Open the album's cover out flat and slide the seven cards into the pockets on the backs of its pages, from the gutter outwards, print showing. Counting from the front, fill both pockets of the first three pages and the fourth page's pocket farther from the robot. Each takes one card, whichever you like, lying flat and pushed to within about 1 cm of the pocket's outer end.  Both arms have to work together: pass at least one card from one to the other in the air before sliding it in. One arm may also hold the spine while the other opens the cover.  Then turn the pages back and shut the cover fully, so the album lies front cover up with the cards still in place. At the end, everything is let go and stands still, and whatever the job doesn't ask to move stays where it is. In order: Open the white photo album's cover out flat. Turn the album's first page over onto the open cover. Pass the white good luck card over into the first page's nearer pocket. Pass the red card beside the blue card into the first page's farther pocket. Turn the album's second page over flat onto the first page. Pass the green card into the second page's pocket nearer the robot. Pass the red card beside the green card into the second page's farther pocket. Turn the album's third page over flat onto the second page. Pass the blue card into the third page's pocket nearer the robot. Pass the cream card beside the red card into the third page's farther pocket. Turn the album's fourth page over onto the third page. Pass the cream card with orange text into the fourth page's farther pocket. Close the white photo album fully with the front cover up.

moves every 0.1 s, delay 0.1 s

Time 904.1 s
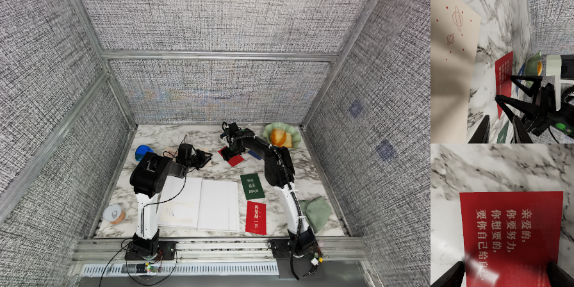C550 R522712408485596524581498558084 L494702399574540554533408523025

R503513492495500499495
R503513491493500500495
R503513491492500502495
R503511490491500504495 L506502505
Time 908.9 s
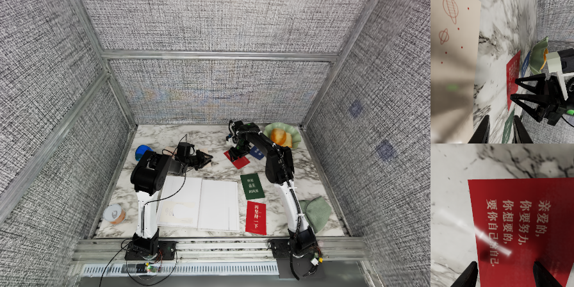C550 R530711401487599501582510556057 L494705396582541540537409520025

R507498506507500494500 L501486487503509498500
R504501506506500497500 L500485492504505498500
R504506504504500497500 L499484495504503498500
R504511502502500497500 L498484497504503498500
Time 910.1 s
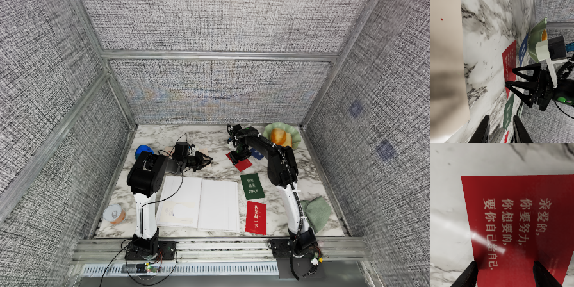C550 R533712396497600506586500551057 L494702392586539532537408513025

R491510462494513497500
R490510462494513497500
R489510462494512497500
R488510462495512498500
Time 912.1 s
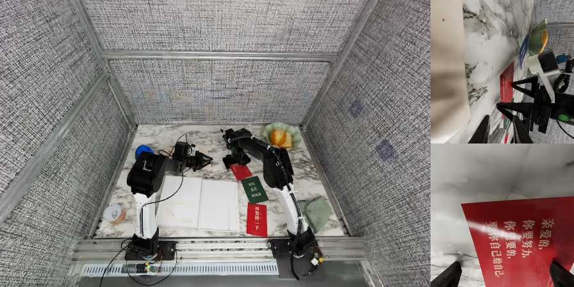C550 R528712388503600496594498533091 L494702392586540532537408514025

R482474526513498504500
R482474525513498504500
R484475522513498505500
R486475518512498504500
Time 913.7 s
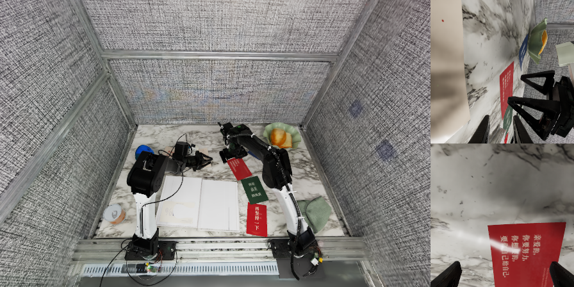C550 R523705394499600509594498535091 L494702392586539532537408514025

R501504498
R501504498
R501504498
R501504498
R501504499
R501504499
R509506492497499499500 L507501497498504499500
R517509486495498498500 L514501494496508498500
R524510479493497497500 L519502490494512497500
R526502480495496498500 L523504484492515497500
R518496491 L518505482492513498500
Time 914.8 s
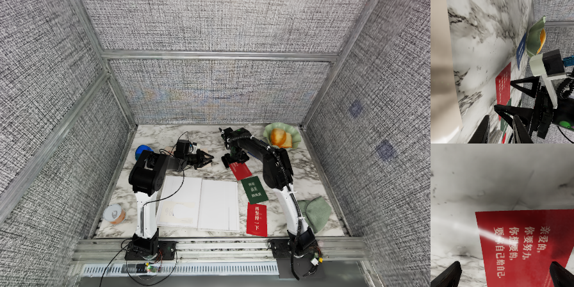C550 R528711388504600500593496538091 L497701394588538528536408513025

R509496499502498502500 L511505484494509499500
R501500503503499503500 L504504486496506499500
R499505502502499502500 L502504489497505500500
R500505501 L502503491498504500500
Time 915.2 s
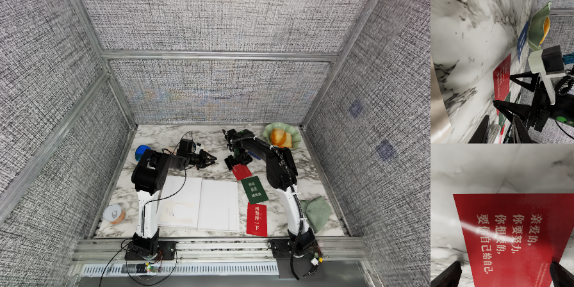C550 R531712387504600500592496539091 L500702392590538521536408515025

R500505502 L502503492498504499500
R501509499 L501502494499503499500
R502513497499501501500 L501501495
R502512497 L501501497
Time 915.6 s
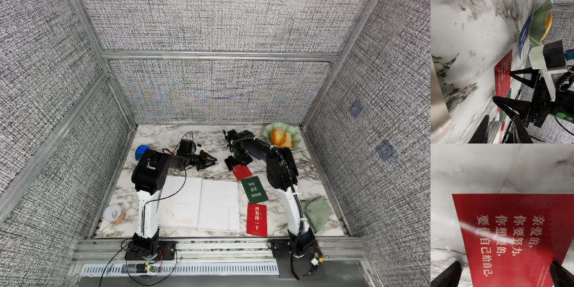C550 R531712387504600500592496540091 L500702390591538518536408515025

R502512497 L500501498
R501512497
R502511498
R503511498498501499495
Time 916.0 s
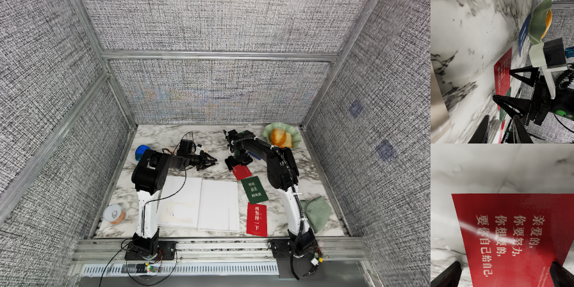C550 R531712387502600500592498540091 L500702390591538517536408515025

R503511498498500499495
R503512498498500499495
R503512496498500499495
R502513496497500499495
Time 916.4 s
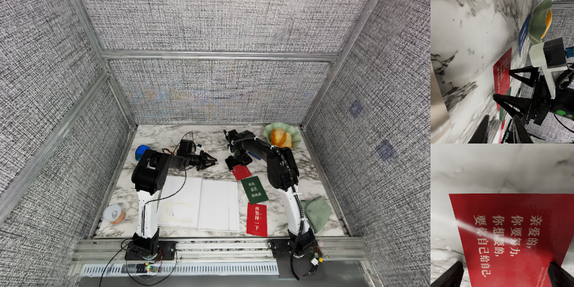C550 R531712387502600500592498540086 L500702390591538517536408515025

R502513496496500500495
R502512495495500502495 L505503500
R501512494494500503495 L509505501
R501512494493500505495 L514507502
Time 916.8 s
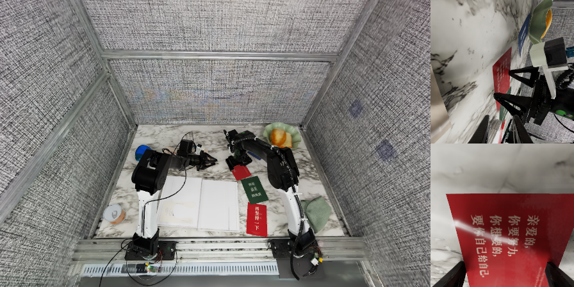C550 R531712387502600501592498540081 L501702389591538516536408514025

R501511494492500507495 L516507505
R502509494491500510509 L516505510
R502508494490500511495 L516502514502497500500
R502507494490500512495 L516499516503496500500
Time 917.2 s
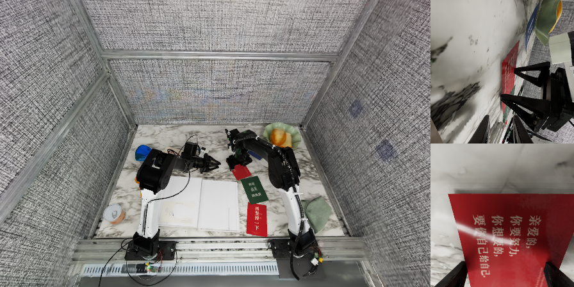C550 R531711387495600498592506540079 L506707387591539513537408516025

R502507494490500512495 L515498516503496500500
R502508494491500509495 L511497514503496500500
R503508494492500508495 L509497514503496500500
R503508494492500508495 L508497514502496499500
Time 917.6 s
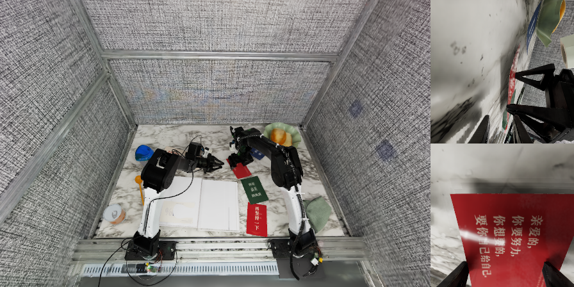C550 R531710387486599494591515539076 L510708388591539513537408516025

R503508494492500508509 L509497514502496499500
R504507494491500509495 L509497513502497499500
R504506494491500510495 L510497512503497500500
R504507495492499507495 L507497512503497500500
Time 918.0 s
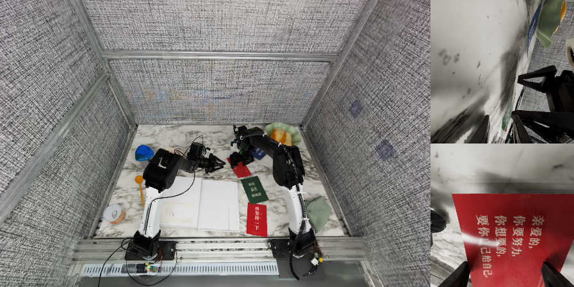C550 R531709387477597491589524538073 L512709389591539514536408516025

R503509495494499504495 L504497511502497500500
R503510495495499501495 L502497511502497500500
R503511495495499500495 L501497511502496500500
R504512495495499499495 L500497510502496500500
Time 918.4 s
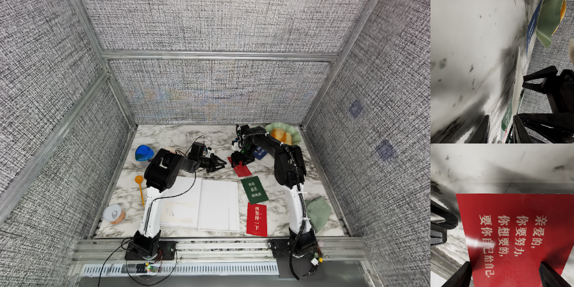C550 R531708387472595489588530537069 L514709389591538514536408515025

R504512495495500499495 L500497510502497500500
R504512495495500499495 L500497508
R505512496495500499495 L501497506
R505512496496500499495 L500497504
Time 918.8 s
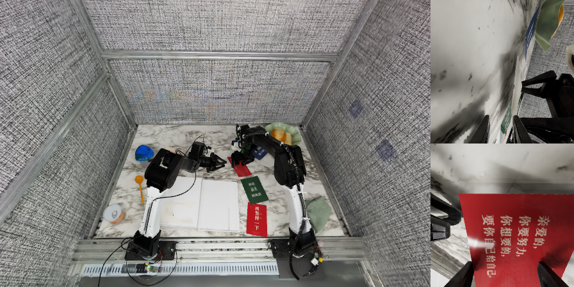C550 R531708387471595489587531538065 L514708391591538516536408515025

R505512496496500498509 L500498502
R505513496496500498495
R505513496496500498495
R505513496496500498495
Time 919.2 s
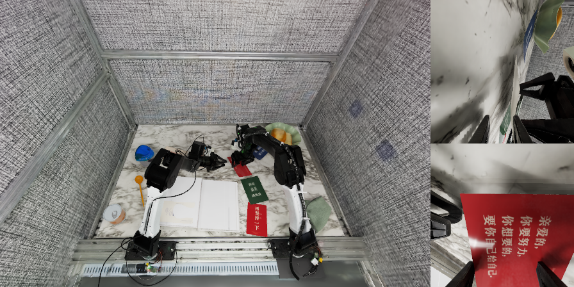C550 R530707387470595488587532538063 L514708392591538517536408515025

R506513496497500497495
R506513496497500497495
R506513496497500497500
R506513496497500497509
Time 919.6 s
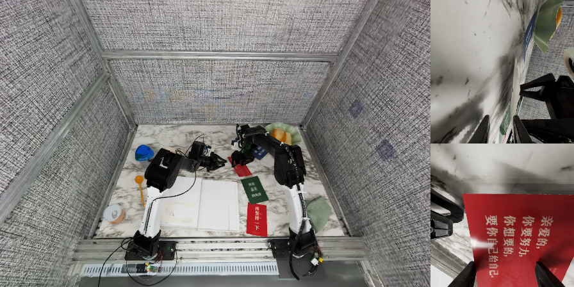C550 R530707387470595488587533538061 L514708392591538517536408515025

R506513496497500497500
R506514496497500497507 L507500502
R506514496497500497500 L514500504
R506514496497500497500 L521500504
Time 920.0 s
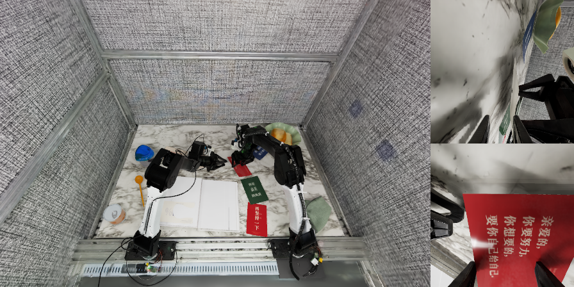C550 R530707387470594488587533538061 L515708393591538517536408514025

R506513496497500497500 L526502502
R506514496497500497500 L522503501
R506514496497500497500 L517503502
R506514496497500497500 L508504501498499501483
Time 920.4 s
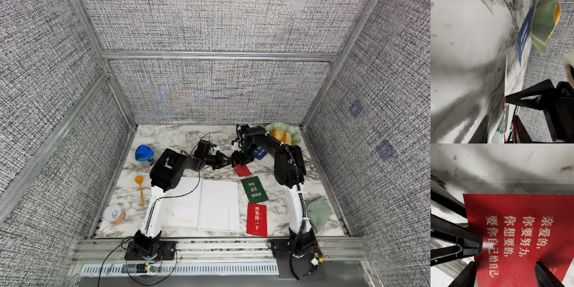C550 R530707387470594488587533538061 L523707394591537516535407513025

R506514496497500497500 L503504501498499501483
R506513496497500497500 L501504500498499501484
R506514496497500497500 L501505499498499501494
R506514496497500497500 L501505499
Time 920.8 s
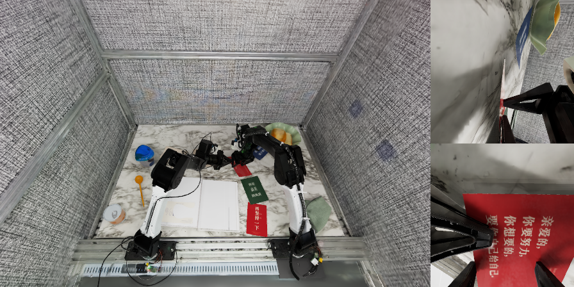C550 R530707387470594488587533538061 L524707394591537517535407513001

R506514496497500497500 L501505499
R506514496497500497500 L501504499
R506514496497500497500 L501505499
R506514496497500497500 L501504499
R508505497497500497514 L501504498
R509496498497500497510 L501504498
R513483499497500496513 L499498498
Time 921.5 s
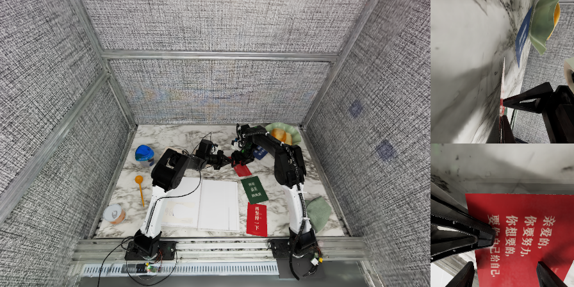C550 R531707387469594487586533538071 L524707394591537517535407514001

R514469501497501496506 L496493497
R511459501 L492480496
R508454500 L488467496
R513454492499504505500 L488469496
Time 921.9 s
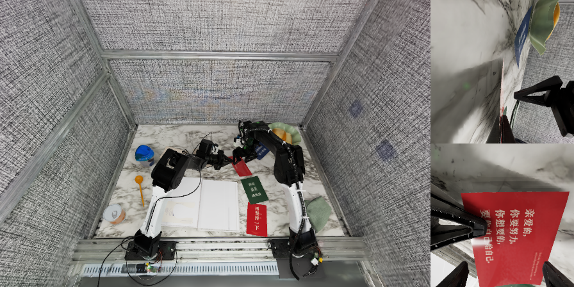C550 R534701389472595486588532536077 L524706394591538517535408515001

R518455486497509511500 L490472498
R522450484497513517495 L491456494503501499500
R520437487501515521495 L489438491503500498500
R514430489503515524493 L488434488505493494500
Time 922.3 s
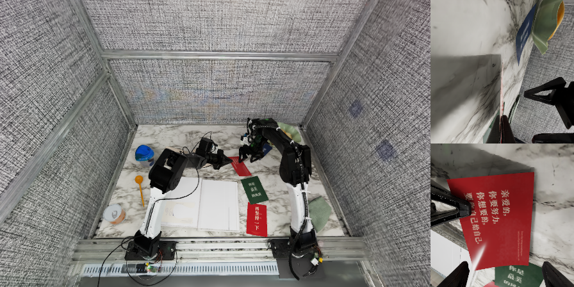C550 R543693387461591484588542524073 L523701392590542515538410520001

R510431489503515525500 L487442487506486490500
R508436487502515525495 L485462485504480487500
R508439485501516525500 L486474487504477486500
R506439481501516525500 L487470488506475484500
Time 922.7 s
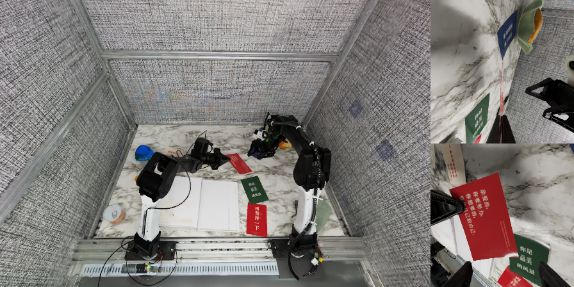C550 R549681385444582491581557512068 L519693386589538527531408525001

R503436479502516525500 L487458490509474482500
R497439475503516525495 L485449492512473480500
R492444473503516525495 L484447492512472480500
R484458475503516525500 L482451491511472480500
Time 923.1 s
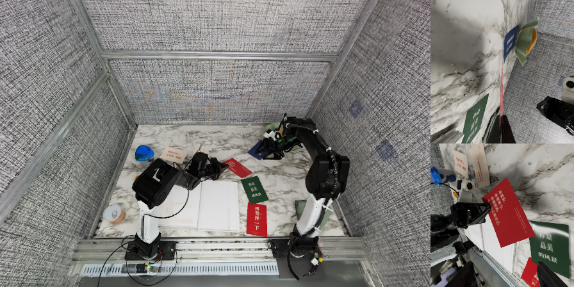C550 R553670378428569500569572496064 L516694379583532547517407532001

R478470480504516525500 L480454491510471480500
R473482487505515524500 L479456491510472480500
R473486495506514522500 L478457493510474482500
R475484502508512519500 L479458496509477483500
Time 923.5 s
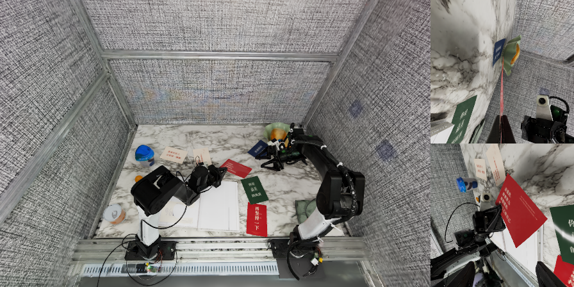C550 R548671367416553512550584479063 L513691371570521568498405531001

R476481506509509517500 L480460498509480485500
R480478507510507514500 L481464499508484487500
R483477507510506512500 L483469498507487489500
R485476505510505510500 L484472498506489490500
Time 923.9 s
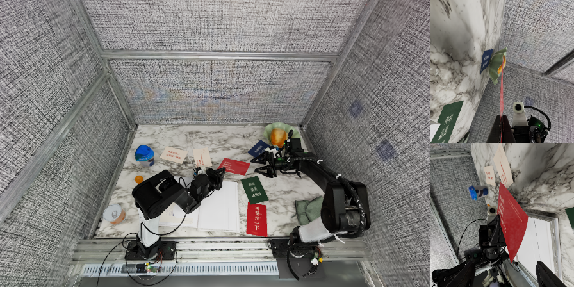C550 R544674366413544520539588475063 L511687370561514578487405527001

R487476504510503510500 L487473497506491491500
R487476502509503509500 L488474496506492492500
R488477501509502508500 L488475495505493492500
R487477500509502508500 L488475495505494492500
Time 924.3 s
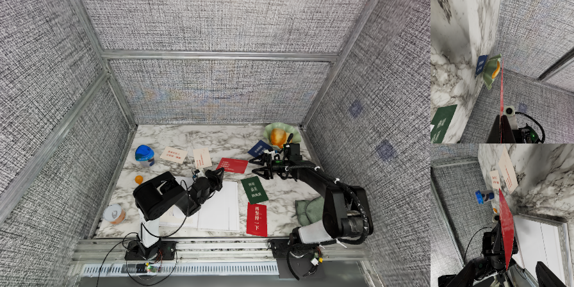C550 R541676366411538525532591473063 L509686369554511584481405525001

R490476501510501506500 L489476496505495493500
R493475502509500505500 L491477498505497494500
R495474503510500503500 L492479499505498495500
R495475502509499503500 L493479498505499495500
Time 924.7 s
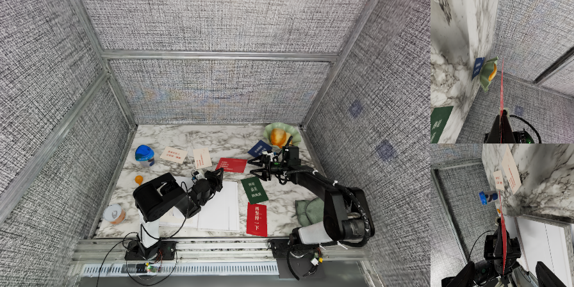C550 R539676366411536527528592473063 L509685369551509585478405523001

R495476501509499502500 L493480498505499495500
R495477500508499502500 L494480498505500495500
R496480500507499502500 L495483499504500496500
R498487500505499501500 L497488500503500498500
